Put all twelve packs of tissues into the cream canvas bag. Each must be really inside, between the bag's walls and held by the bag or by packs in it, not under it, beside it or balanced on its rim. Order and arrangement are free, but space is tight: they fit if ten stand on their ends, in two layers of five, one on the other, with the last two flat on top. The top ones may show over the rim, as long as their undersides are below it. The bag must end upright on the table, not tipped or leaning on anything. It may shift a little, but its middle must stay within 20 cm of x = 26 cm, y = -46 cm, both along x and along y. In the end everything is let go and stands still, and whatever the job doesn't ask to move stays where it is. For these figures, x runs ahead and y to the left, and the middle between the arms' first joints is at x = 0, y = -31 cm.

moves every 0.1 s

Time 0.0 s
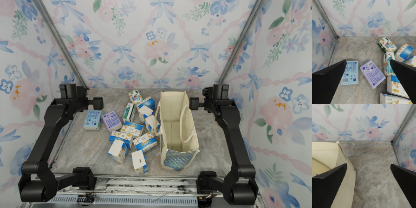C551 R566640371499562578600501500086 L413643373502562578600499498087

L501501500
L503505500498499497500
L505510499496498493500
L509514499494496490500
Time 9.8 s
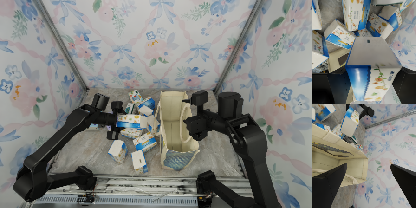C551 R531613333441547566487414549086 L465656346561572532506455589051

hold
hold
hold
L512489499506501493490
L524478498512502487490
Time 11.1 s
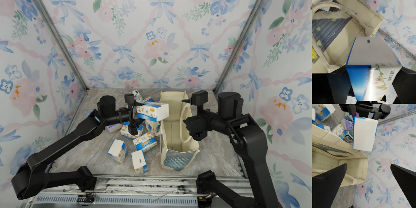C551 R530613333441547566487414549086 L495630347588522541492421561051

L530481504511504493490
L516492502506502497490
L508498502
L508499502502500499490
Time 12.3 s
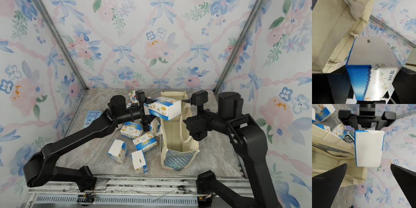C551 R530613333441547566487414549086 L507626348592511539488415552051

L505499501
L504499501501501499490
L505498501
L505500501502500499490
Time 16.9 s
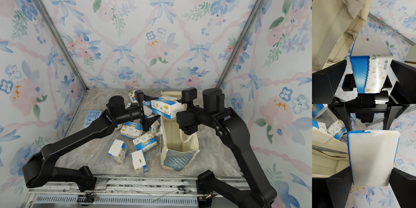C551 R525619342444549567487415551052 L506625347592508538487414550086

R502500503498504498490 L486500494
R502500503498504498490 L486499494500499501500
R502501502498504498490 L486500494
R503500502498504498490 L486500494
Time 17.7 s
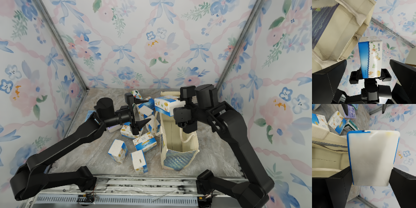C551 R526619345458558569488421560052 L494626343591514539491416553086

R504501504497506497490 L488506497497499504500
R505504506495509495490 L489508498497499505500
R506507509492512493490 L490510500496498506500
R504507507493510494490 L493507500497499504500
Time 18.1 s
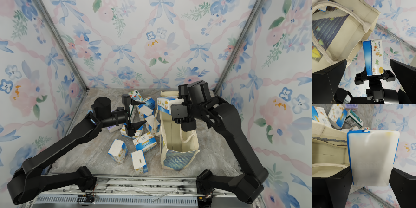C551 R528621347469565569490425566052 L490629343589522539495417556086

R503508506494507495490 L493509501497499504500
R502510507493507495490 L492511501496499505500
R502513508492507494490 L491512501495498507500
R503508505495505496490 L494508500497498505500
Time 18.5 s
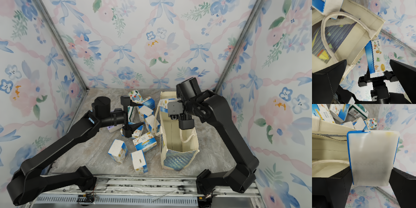C551 R529625350482575564492434575052 L487634343586531540500421561086

R502508504496503497490 L495509502497499504500
R501510505495504497490 L495511503496499505500
R501513506493504496490 L493514504494498507500
R501514506493504496490 L493514503494498507500
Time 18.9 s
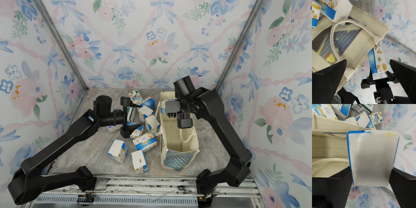C551 R529629352488580559492440580052 L485638344583540539505425566086

R501508504496502498490 L496508502497499504500
R501508504496502499490 L496508502497499504500
R501509504496502498490 L496511503496499505500
R501513505494502497490 L494515504495499506500
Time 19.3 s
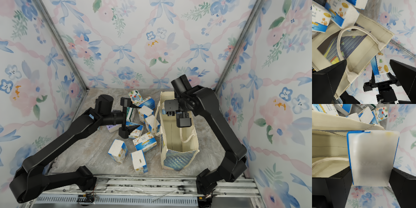C551 R530633353491583555493445583052 L483641345580546538508428569086

R501513505494502498490 L494514504495499507500
R501511505495501499490 L495511504496499506500
R501511504496501499490 L496511504495499505500
R501513504495501498490 L496513504495499505500
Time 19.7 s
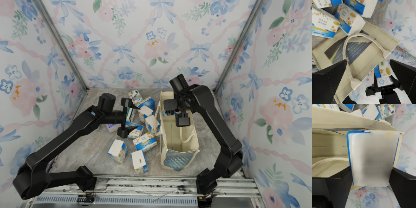C551 R530637355494587549494451587052 L481646346575555536513433573086

R501515504494501498490 L495514504495498506500
R501514505494501498490 L495514504495499506500
R501512504495501499490 L495512503495499505500
R501512503496500499490 L495512504496499506500
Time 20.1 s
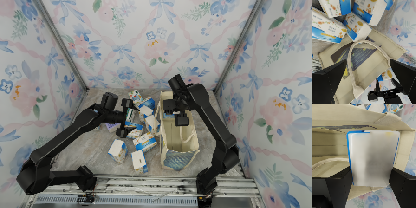C551 R530643357496591541495459591052 L478652348569564533517441579086

R501513503496500499490 L496512504496499506500
R501515504495500499490 L495513505495499506500
R501515504494501499490 L495514504495499506500
R501515504495501499490 L495514505495499506500
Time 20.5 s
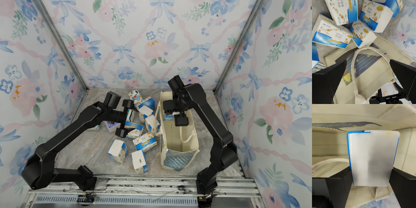C551 R531649359498594535495465593052 L476658349563572529521448583086

R500510503497500499490 L497510503497499504500
R501510502497500499490 L497510503497499504500
R501511502496500499490 L496512504496499505500
R502514502495500499490 L495514505495498506500
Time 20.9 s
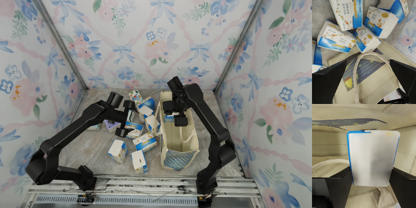C551 R531654360499595530495470595052 L475662351558577526523453585086

R501514503496500500490 L495513505495499506500
R501514503496500500490 L495513504495499506500
R501510502497500500490 L497510503496499504500
R501510501497500499490 L497510503497499504500
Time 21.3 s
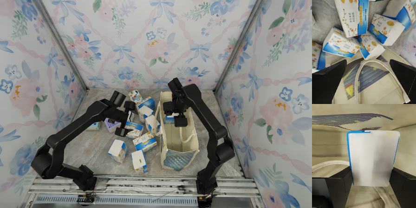C551 R532658360498597526496474597052 L473667352552583522525460588086

R501512501497500499490 L497512504496499505500
R501514501496500499490 L496514504495499506500
R501515501496500500490 L495514505495499506500
R501515502496500500490 L495513504495499506500
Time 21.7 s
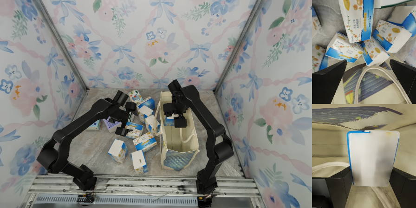C551 R532664361499598521496479598052 L472672354545588517527468591086

R501510501 L497510503497499504500
R501510501497500499490 L497510503497499504500
R501512500497500500490 L496512504496499505500
R501515500497500500490 L495514504495499506500
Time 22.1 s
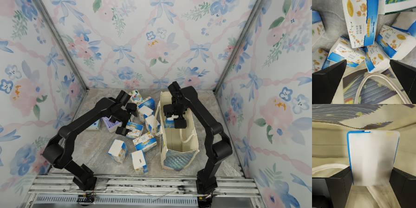C551 R533668361499599517496483599052 L470677355539591513528475593086

R501515501497500500490 L495513504496499506500
R501515501497500499490 L495514505495498506500
R501511500 L497510504497499504500
R500511500497499500490 L497509503497499504500
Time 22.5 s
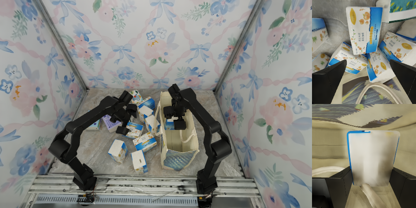C551 R533674361499599513497486599052 L468681356532594509528482594086

R500512500 L497510503497499505500
R501512500498500500490 L496512504496499505500
R501511499498500499490 L496511503496499505500
R500510500 L497509503497499504500
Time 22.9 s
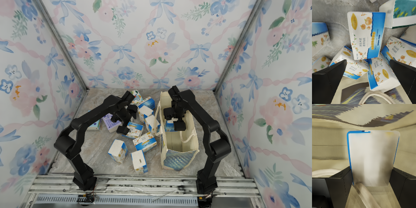C551 R533678361498599511496489599052 L467685358526597504528488595086

R500509500498500500490 L497508503497499504500
R500509500 L497508503498499503500
R501506499 L497506502498499502500
R500506499499500499490 L498506501498499502500
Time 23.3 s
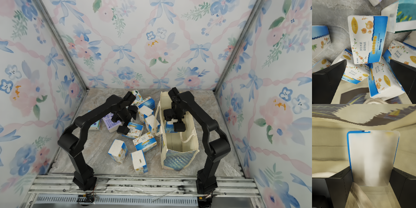C551 R534681361498600509497491600052 L466688358522598502528492596086

R500506499 L499505501498500502500
R500506499 L498504502499500502500
R500505500499499500490 L498504502499499502500
R500504500 L498504502499499502500
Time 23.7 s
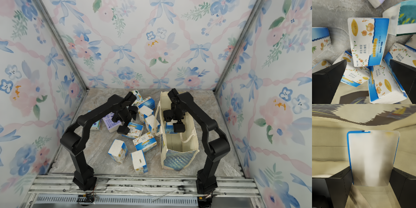C551 R533683361498600508496492600052 L465690359519598500527495596086

R501505500 L499504501498499502500
R501505500499500499490 L499504501
R500505499 L498505501498500502500
R499505499 L498504501
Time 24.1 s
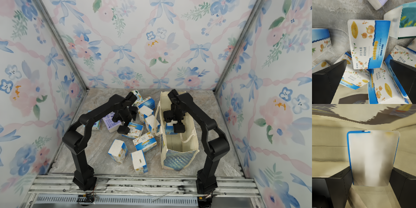C551 R534685361499600507496493600052 L465692359517599498526498596086

R500505499 L499504502499500502500
R500504499499500499490 L498504502499499502500
R501505500 L499505501499499502500
R500505500 L499504501498500502500
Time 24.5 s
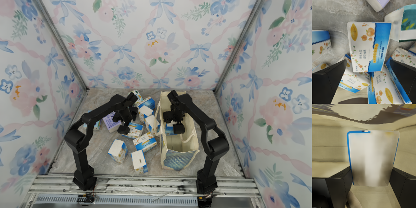C551 R533687361499600506496494600052 L464694360514599496526500597086

R500503500 L499503501
hold
hold
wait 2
L499506501
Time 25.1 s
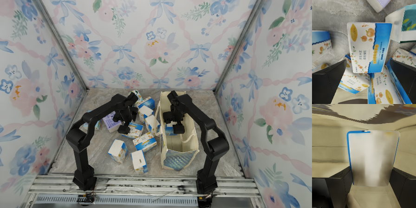C551 R533688361499600506496494600052 L464694360513599495526501596086

L499512501
L499516501
L499515501
L499515501
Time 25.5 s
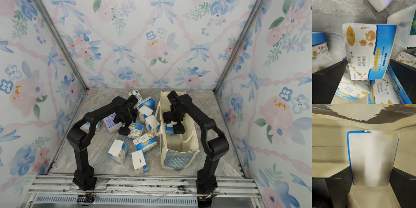C551 R533688361499600506496494600052 L463700361513599495526501597086

L499515501
L500515501
L500513501
L500513501
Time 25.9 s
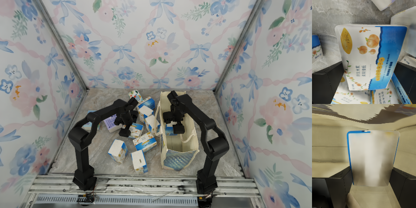C551 R533688361499600506496494600052 L463706361513599495526501597086

L500513500
R500500500499500501519 L500508500500501500460
R500500500499500500519 L500503499500500500460
R501500500500500500518 L500501499500500500460
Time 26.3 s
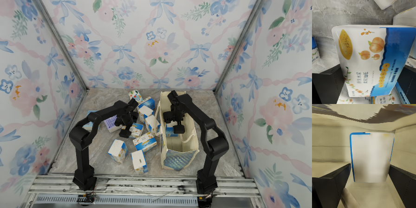C551 R534688361499600505496495600071 L463708361513599495527501596072

L500501499500500500460
L500501499500500500460
L500500500500500500460
hold
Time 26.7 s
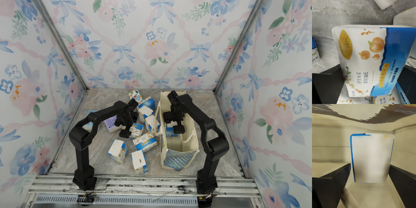C551 R534688361499600506496494600071 L463708361513599495527501596072

R499493500501500501500 L498492498
R498487499502500502500 L496484497
R498479498504499503500 L493476495
R497474497505499504500 L489471492
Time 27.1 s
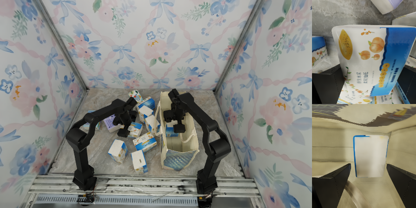C551 R533683360497600508496492600071 L462703360513599495526502596072

R495465495508497505515 L490464492501499499490
R493460493510495505515 L490458493501498497490
R491456490512491505507 L497453492502499495490
R489454488513489505500 L503452489502501494490
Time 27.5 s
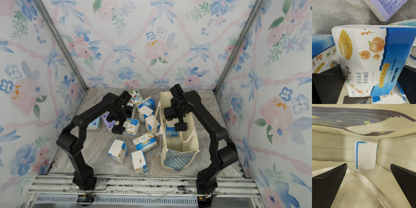C551 R530666358488597522488476596086 L458685356517598497525499597072

R489459487514487505500 L511453488502503492490
R490463486514486504500 L514455487503503491490
R491469486513485502500 L518457486504504491490
R491470486513485502500 L520458486504504490490
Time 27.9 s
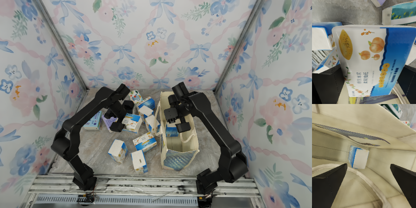C551 R526651352477590536472458586085 L465668352529596499529492595072

R492474486513486502500 L521461486504504490490
R493475486514486502500 L522464486504504490490
R495478487514485501500 L523467486504505490490
R495479486513485501500 L523469487504505490490
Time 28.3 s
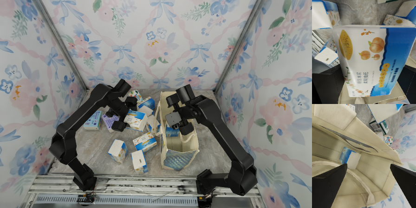C551 R523642348468583546459444572085 L472656347540592502532484593072

R496480486514485501500 L523472488505504491490
R496481485514485501500 L523473488505503491490
R497482486514485500500 L522477489504504492490
R497484486514486500500 L520480491504504493490
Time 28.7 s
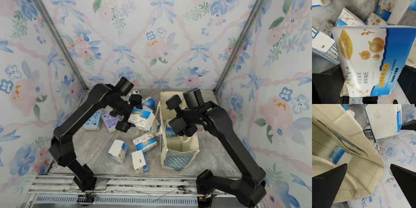C551 R521634341455572553445431547085 L483645342551586505535474590072

R498485487514487501500 L520483492504503493490
R498485486514486500500 L520484493504503493490
R498485486514486500500 L520484493504503494490
R498485486514487500500 L519484494504503494490
